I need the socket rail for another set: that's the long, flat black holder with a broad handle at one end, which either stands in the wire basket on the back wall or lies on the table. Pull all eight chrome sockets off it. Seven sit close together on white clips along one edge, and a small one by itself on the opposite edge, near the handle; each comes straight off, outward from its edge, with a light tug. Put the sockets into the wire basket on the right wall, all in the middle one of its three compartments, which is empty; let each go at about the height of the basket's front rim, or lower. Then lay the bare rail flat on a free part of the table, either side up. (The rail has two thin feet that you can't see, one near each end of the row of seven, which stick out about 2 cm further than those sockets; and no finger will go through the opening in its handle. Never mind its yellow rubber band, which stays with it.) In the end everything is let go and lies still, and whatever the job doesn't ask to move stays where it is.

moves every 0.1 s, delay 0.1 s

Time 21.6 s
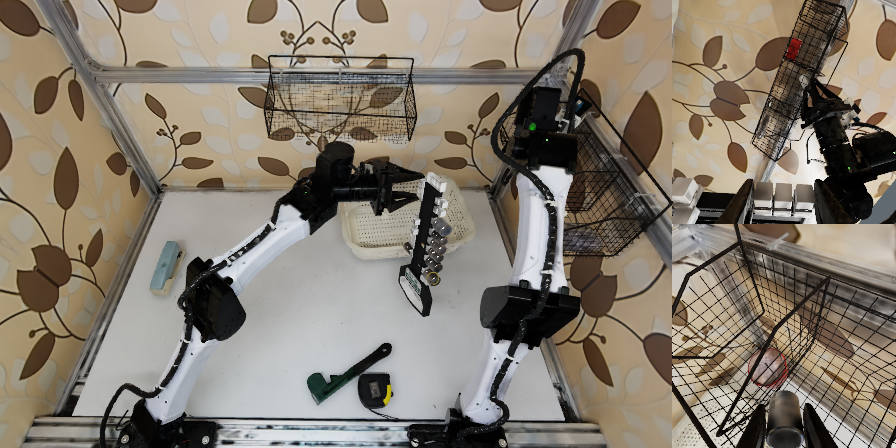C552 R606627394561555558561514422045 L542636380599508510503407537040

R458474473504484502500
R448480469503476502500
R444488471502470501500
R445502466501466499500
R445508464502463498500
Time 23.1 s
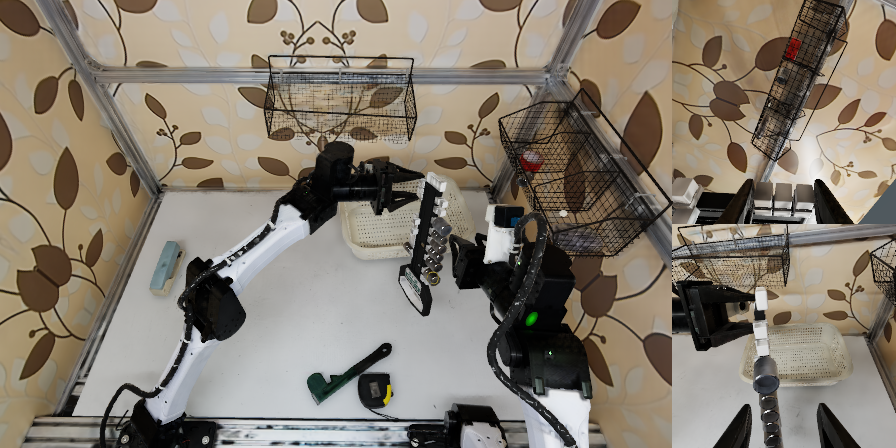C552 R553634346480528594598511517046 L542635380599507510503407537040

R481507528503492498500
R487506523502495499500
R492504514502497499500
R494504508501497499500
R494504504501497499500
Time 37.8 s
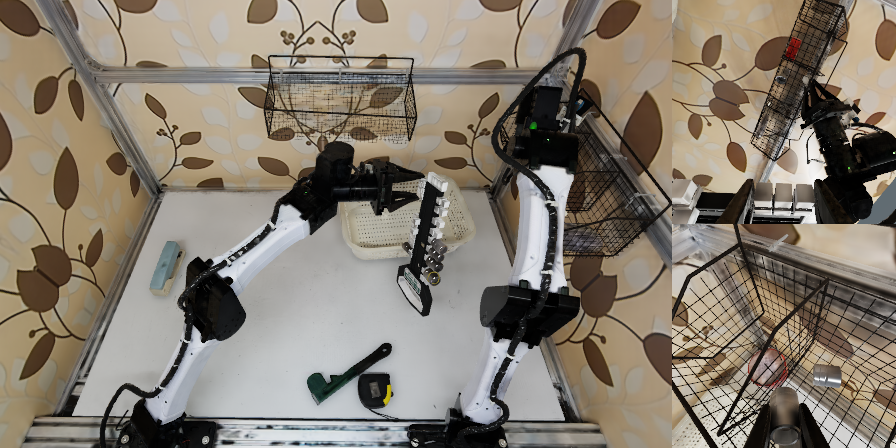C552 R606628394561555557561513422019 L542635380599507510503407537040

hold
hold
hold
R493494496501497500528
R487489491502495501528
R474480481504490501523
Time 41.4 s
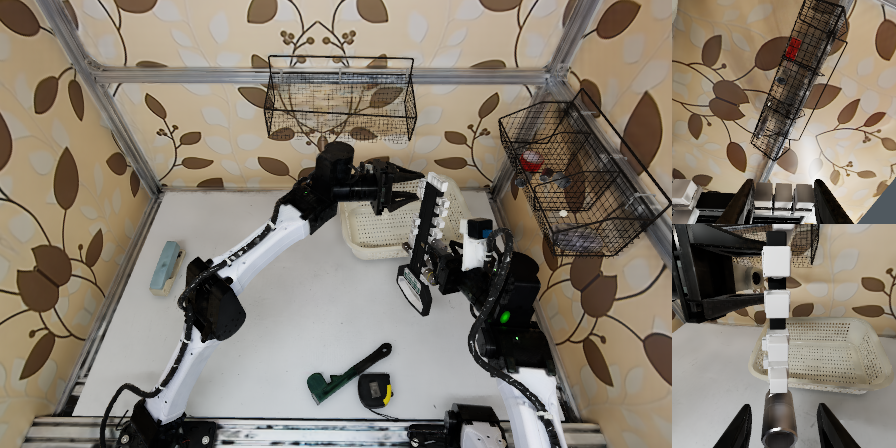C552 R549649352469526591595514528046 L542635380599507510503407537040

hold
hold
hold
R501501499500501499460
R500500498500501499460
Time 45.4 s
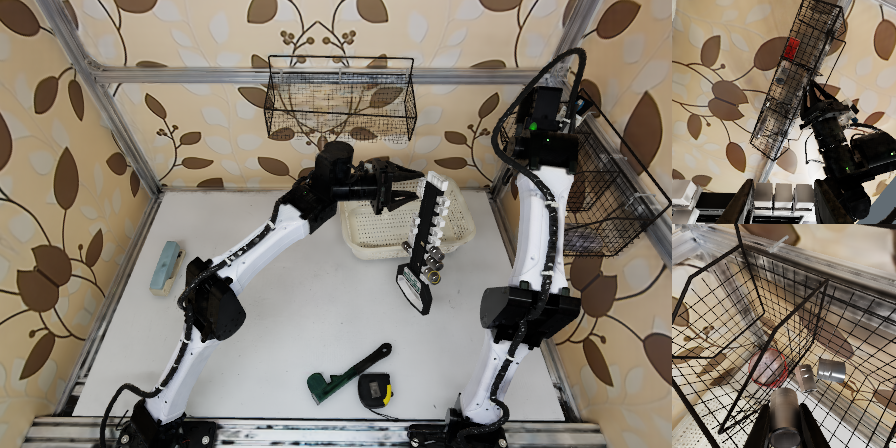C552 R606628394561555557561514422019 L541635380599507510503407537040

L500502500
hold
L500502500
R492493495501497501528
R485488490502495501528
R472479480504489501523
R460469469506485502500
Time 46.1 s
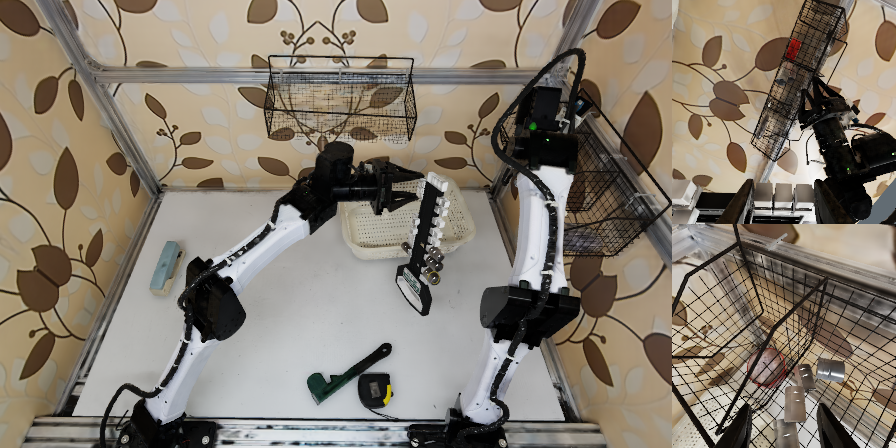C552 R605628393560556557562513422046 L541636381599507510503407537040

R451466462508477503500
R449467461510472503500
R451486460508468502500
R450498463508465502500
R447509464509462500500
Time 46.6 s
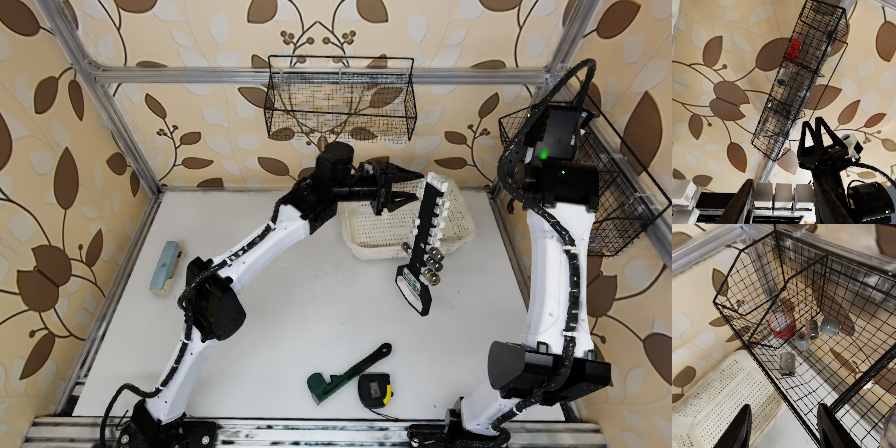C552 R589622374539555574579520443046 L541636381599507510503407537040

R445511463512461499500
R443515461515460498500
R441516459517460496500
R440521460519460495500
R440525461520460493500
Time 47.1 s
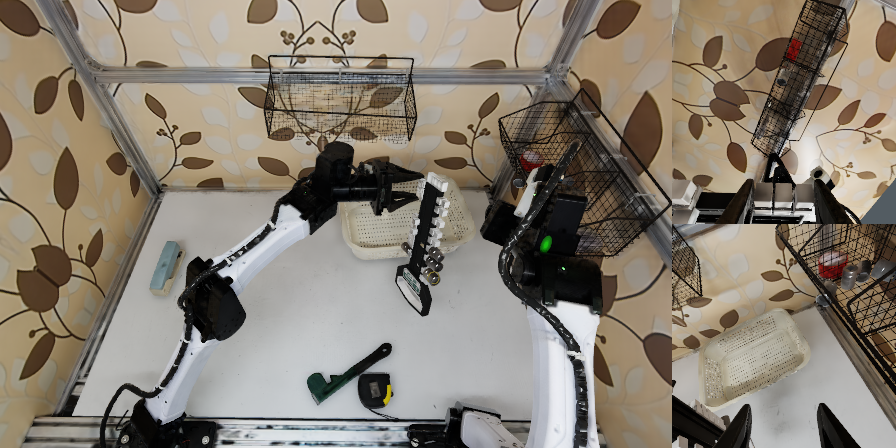C552 R572636354506548588595525480046 L541636381599507510503407537040

R442529464521461492500
R444531467521463492500
R451525482519469493500
R457519495517474493500
R467507512514482495500
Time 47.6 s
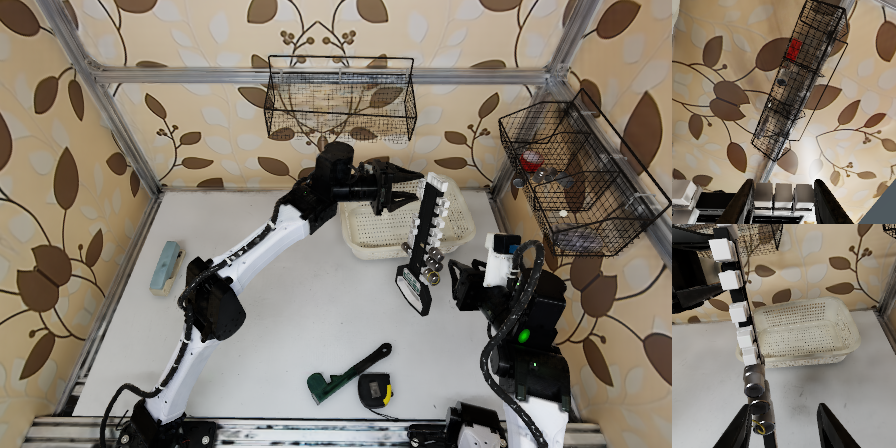C552 R556652342477532592597519517046 L541636381599507510503407537040

R473503521510487496500
R481496521509492497500
R489496518508496498500
R494496509507498499500
R495495503506498499500
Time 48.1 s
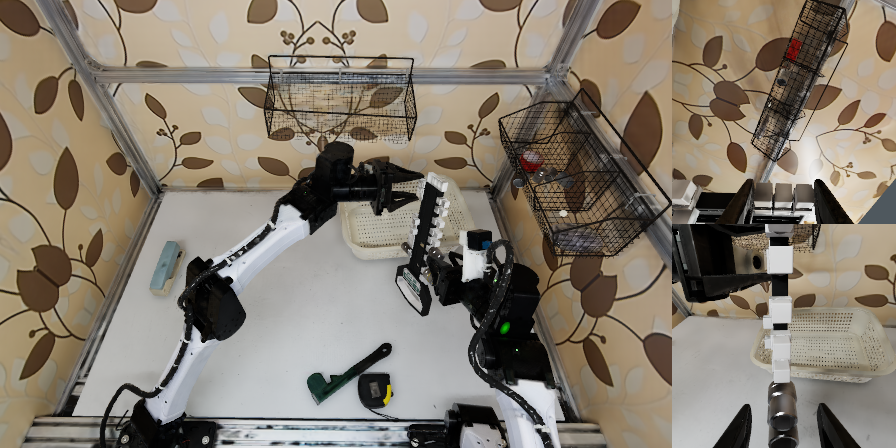C552 R549654349469528591595515528046 L541636381599507510503407537040

R495496500505498499500
R494498499503497500500
R495500499503497500500
R494500499502497500500
R495500498502497500500
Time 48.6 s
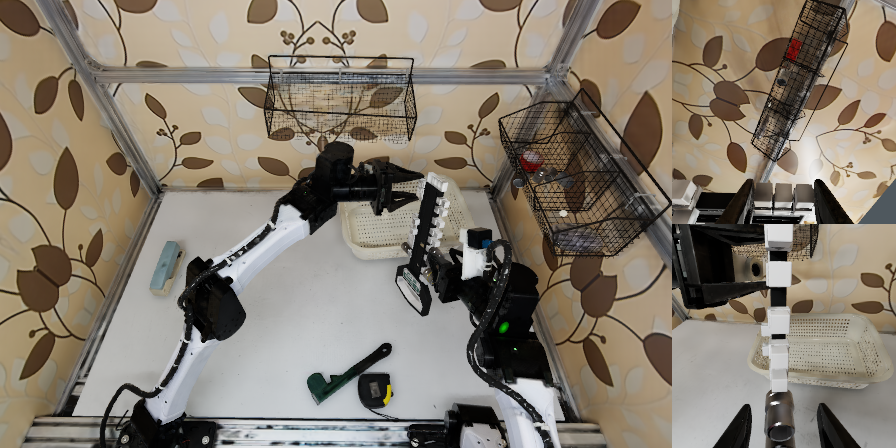C552 R549653350470526592595514527046 L541636381599507510503407537040

R496499499
R498500499
R498500499
R498500499
hold
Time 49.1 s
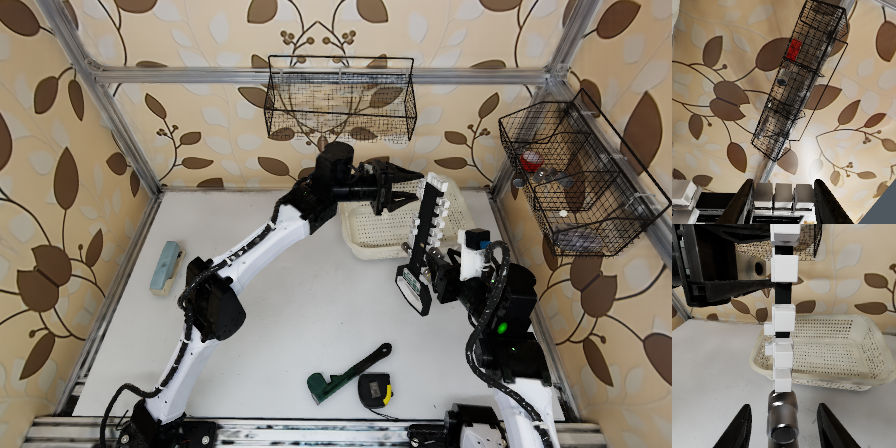C552 R549654350468525591595514529046 L541636381599507510503407537040

hold
hold
hold
hold
R500501500500501500460
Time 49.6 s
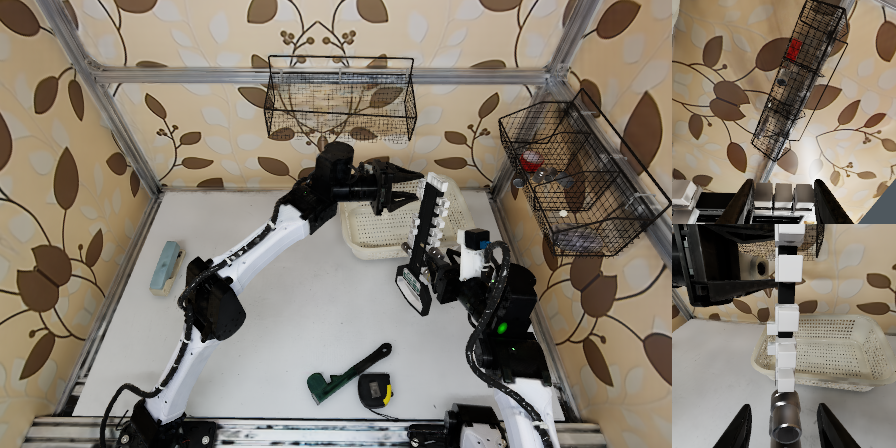C552 R548654350467525591594514530046 L541636381599507510503407537040

R500502500500501500460
R503501495500501500475
R505499489500500500481
R509495480499501500481
R512491472498501500481
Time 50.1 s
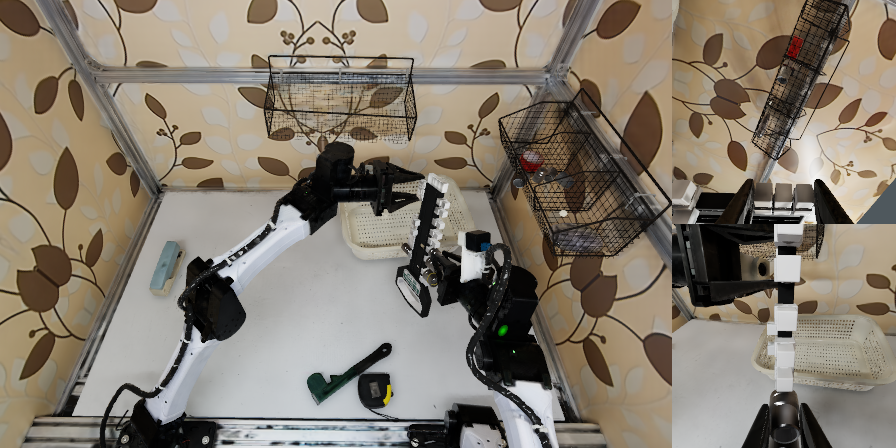C552 R549653348467525591594515530020 L543636379599507508504407537040

R519481480495506501490 L497500505
R525471491492510502490 L493500511
R532459514488517504490 L494501508
R538462531482522506490
R545466543480528507490 L505500493
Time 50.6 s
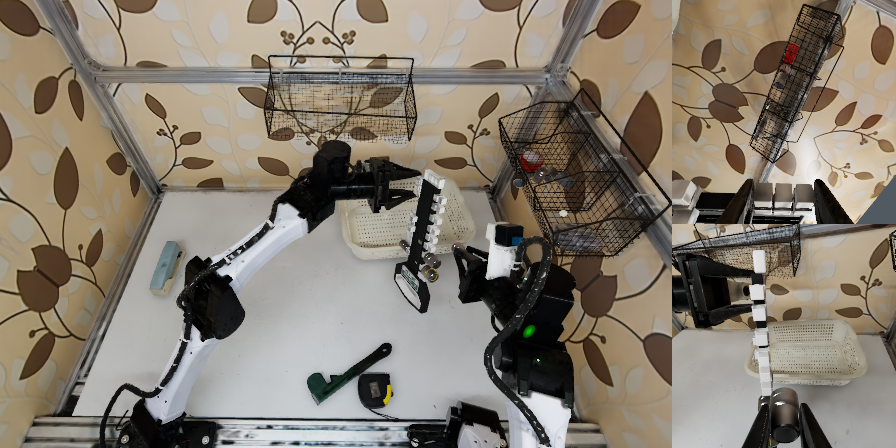C552 R559638348479529593597518516020 L540635383599507512502407537040

R550469545480533507490 L506501492
R551472543483535506490 L506500492
R553474541485537505490 L505500494
R552475537488538503490 L503500496
R551479536490538502490
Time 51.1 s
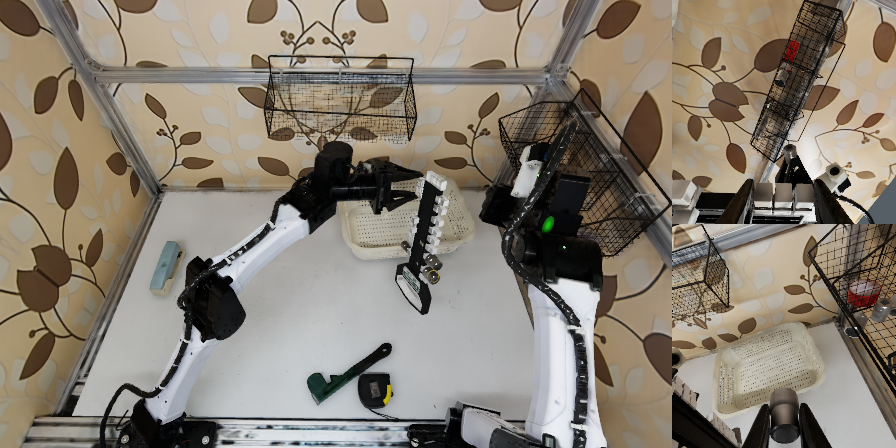C552 R576624371510547588594524476020 L541635381599507510503407537040

R549486533491538501490
R548491530492538500490 L498500502
R545499524494535499490 L498500502
R543505518495532498490 L499499502
R540515511494527498490 L498499502
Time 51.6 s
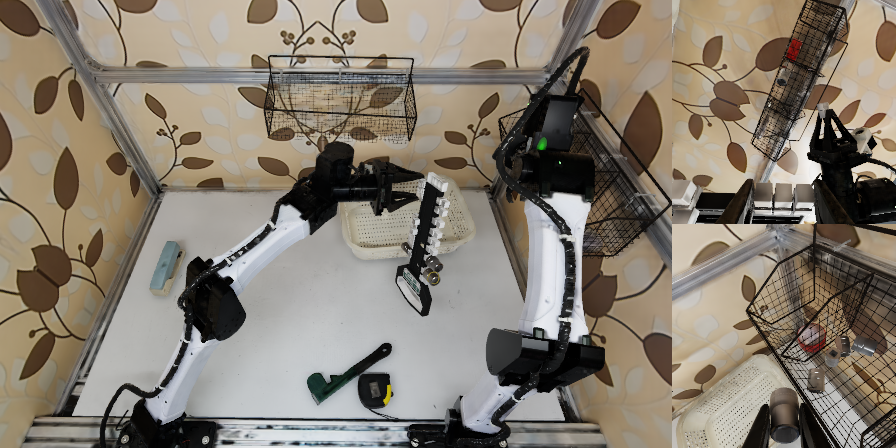C552 R592619388542552575578521441020 L542636381599507510503407537040

R537518509494522498490
R535521508494518498490
R533520508495516498490
R529515505496514498490
R523510502497511498490
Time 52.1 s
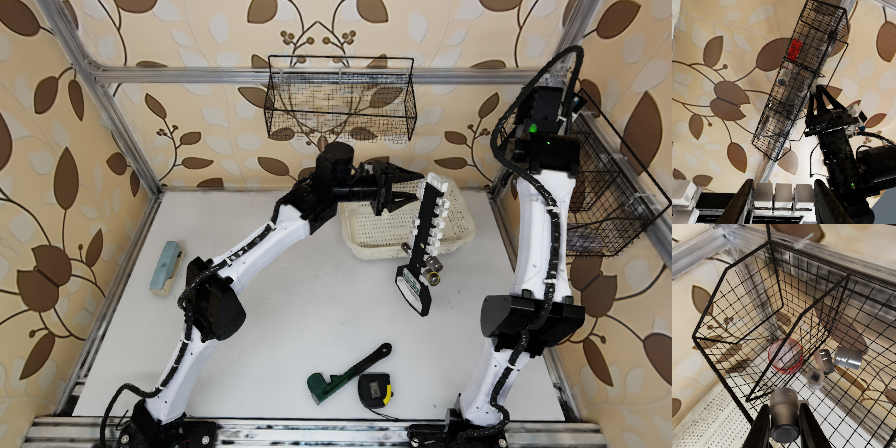C552 R602626395555555563567516427020 L541636381599508510503407537040

R515504498498508498490
R511501495499507498490
R509500495499506498490
R508500495499505498490
R508500495499505498490
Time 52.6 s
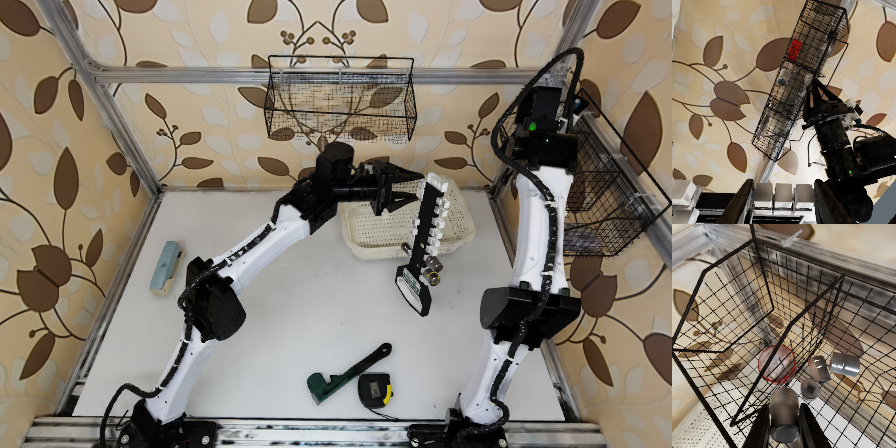C552 R604628396557555561565515425020 L541636381599508510503407537040

R507500495499505499490
R506501496499504499490
R505501497499503499490
R503502499
R502503500
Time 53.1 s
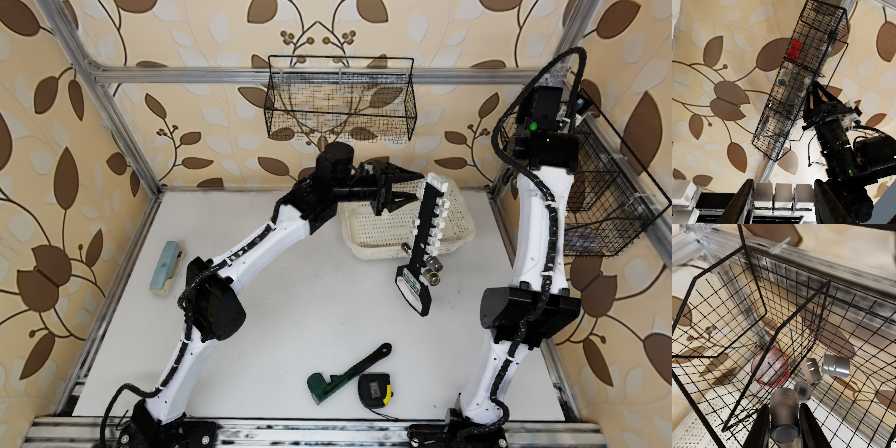C552 R606627394560555558562514423020 L541636381599508510503407537040

R500502501
hold
hold
hold
hold
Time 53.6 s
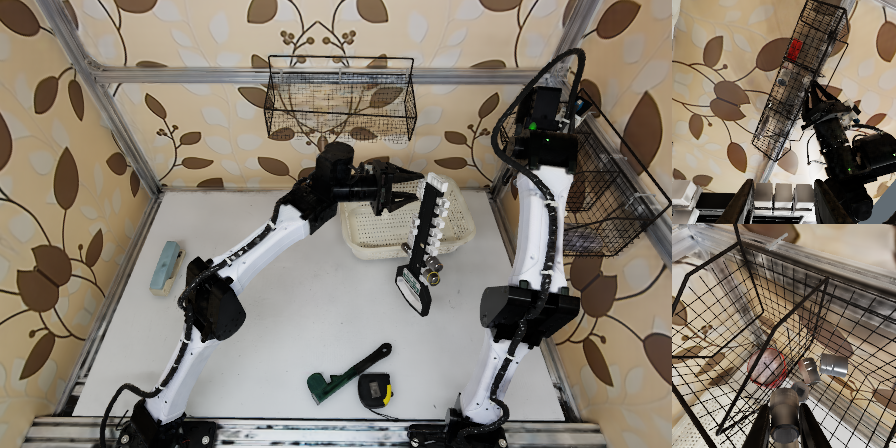C552 R606628394561555557561513422020 L541636381599508510503407537040

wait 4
R492494495501497501527
R484488489502495501527
R471478478504489502523
R459468467506484502500
R451465458509477503500
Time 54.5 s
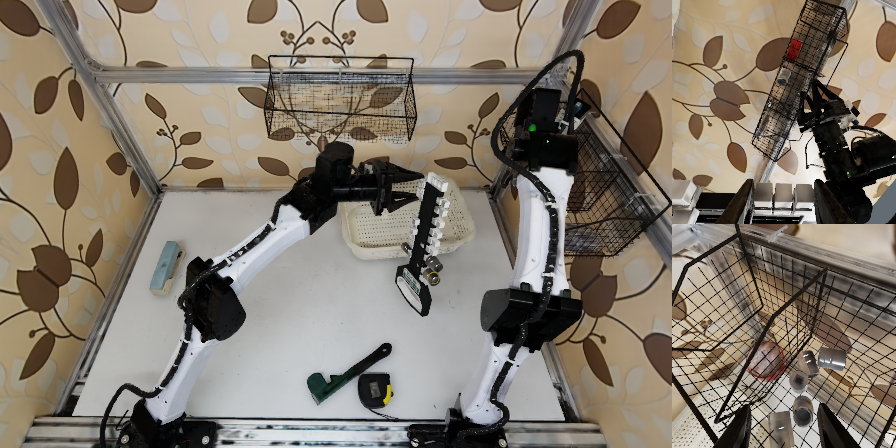C552 R602627390557557559564514425046 L541636381599508510503407537040

R450468456510472503500
R452485455509468502500
R451498459509465502500
R448512460510463500500
R448515459512462499500
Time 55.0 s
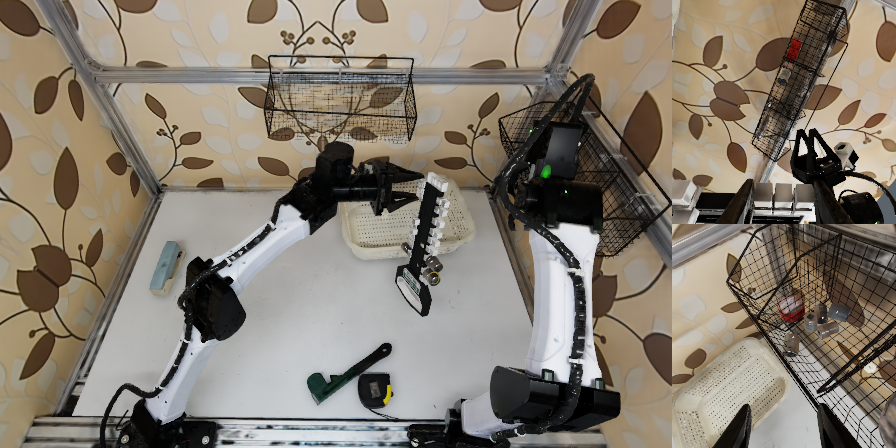C552 R585625369531555577584522450046 L541636381599508510503407537040

R445519458515461497500
R443520458518461496500
R442527460519461495500
R442531461520461494500
R444536465520462492500
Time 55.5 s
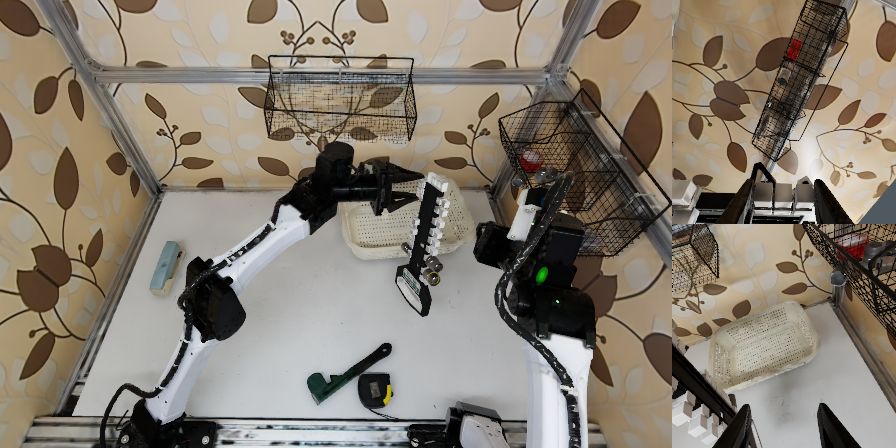C552 R568642349498544590596526489046 L541636380599508510503407537040

R445539466521463491500
R451532481519469492500
R458525493518474493500
R468511512514482495500
R473505521511488496500
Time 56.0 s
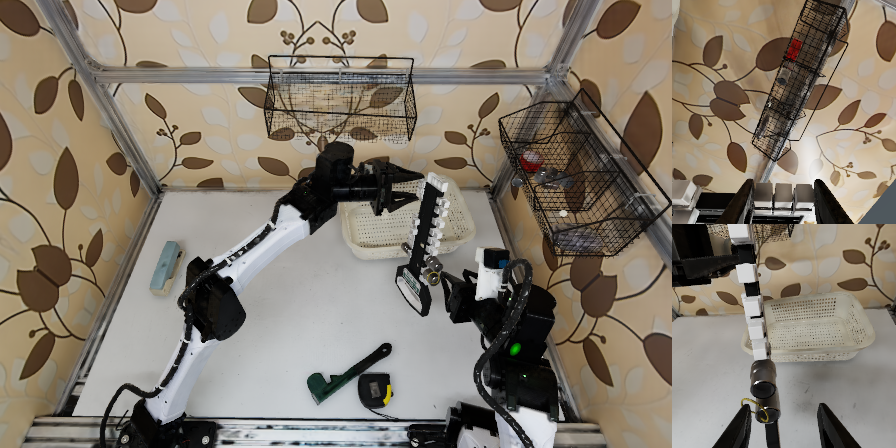C552 R553660341472531591595519523046 L541636380599507510503407537040

R481495521510493497500
R490495519508497498500
R497496510507500499500
R498496504506500499500
R497497500504499500500
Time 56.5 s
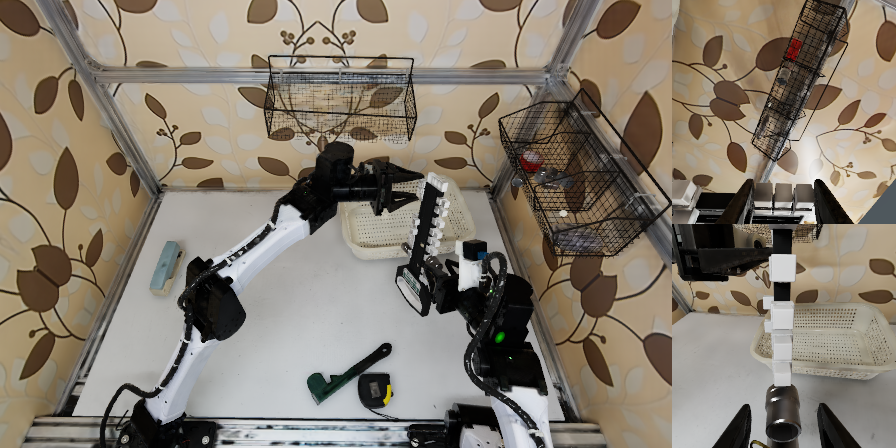C552 R549660348468527591595515529046 L541636380599507510503407537040

R496498499503498500500
R496499498503498500500
R496499498503498500500
R496500498502498500500
R497500499
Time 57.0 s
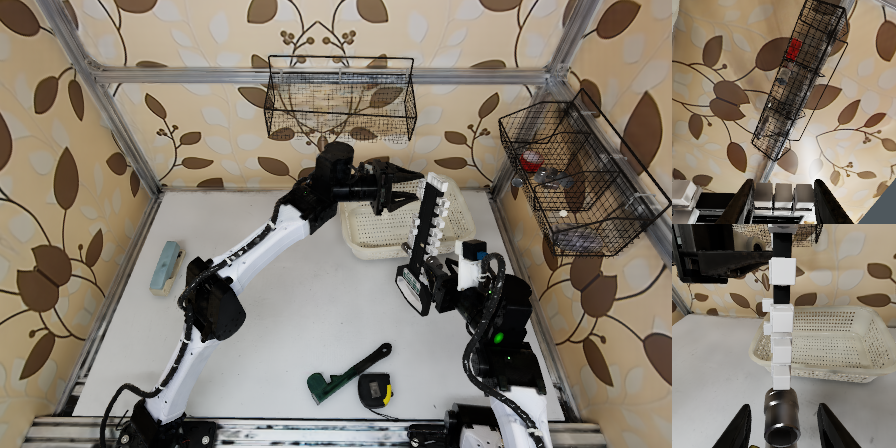C552 R548660348468526591594515529046 L541636380599507510503407537040

R498499499
hold
hold
hold
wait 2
R499501499500499500460
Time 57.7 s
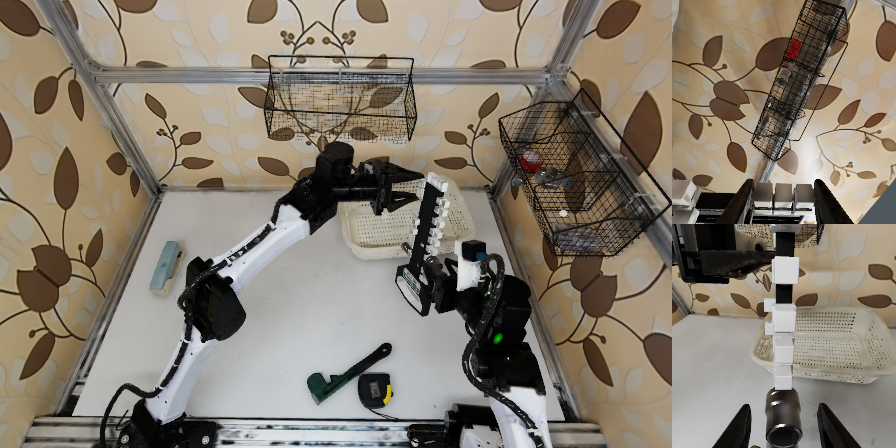C552 R548660348468526591594514530046 L541636380599507510503407537040

R499502499500499500460
R501500493500499500474
R504497488500500500478
R508493478499500501479
R513490472498501500479 L500501503
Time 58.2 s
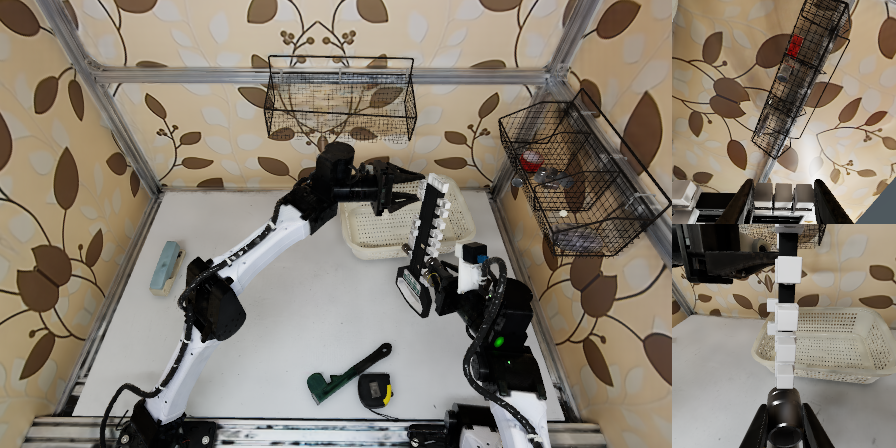C552 R549659345467525591594515530022 L543635378599507507504408538040

R520479482494506501490 L497501507
R525468495490510502490 L493502511501497500490
R531458517486516504490 L496503506
R538459533481522506490 L502504499
R546461543480528506490 L506505494
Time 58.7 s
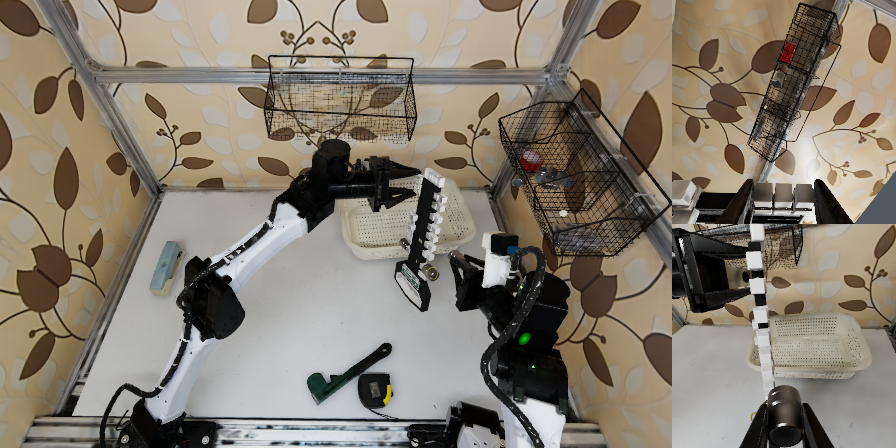C552 R558643346478531593597519517022 L540634383599506512501407536040

R550462546481532505490 L506505493
R551464544484534504490 L505505494
R552467543485536503490 L505505494
R552469540488537502490 L503505497
R551473539490538501490 L501504499
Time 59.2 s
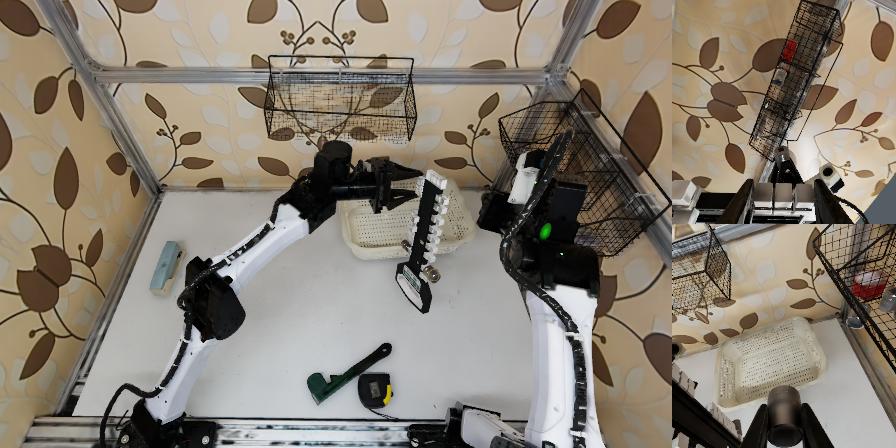C552 R575626370508547588595524478022 L541635381599507510502407537040

R551481535492538500490
R551487532493538499490
R550495525494536498490
R548500521495534497490 L499498501
R544512514494529497490 L499498501
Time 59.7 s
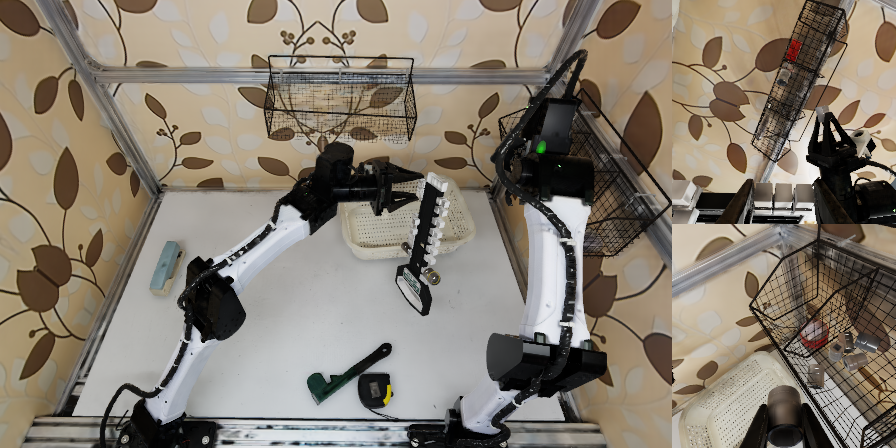C552 R591618388541551575579522442022 L541636381599507510503407537040

R540518511494524497490 L499498500
R537523508493519498490 L499498500
R536522508494517498490 L499498501
R532516506496514498490 L499498501
R527512502497512498490 L499498500
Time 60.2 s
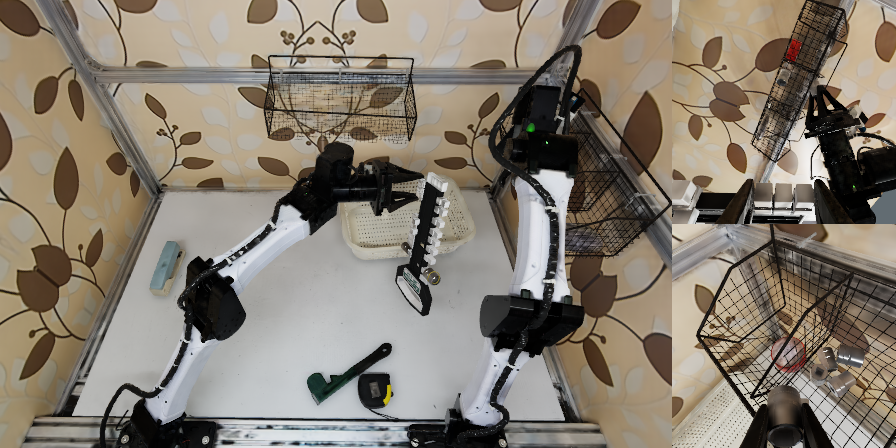C552 R601626395555555563567517427022 L541636381599507510503407537040

R519505498498509498490 L499498500
R514500496499507498490
R511499495499506498490
R511500495498505498490 L500498499
R511502495498505498490
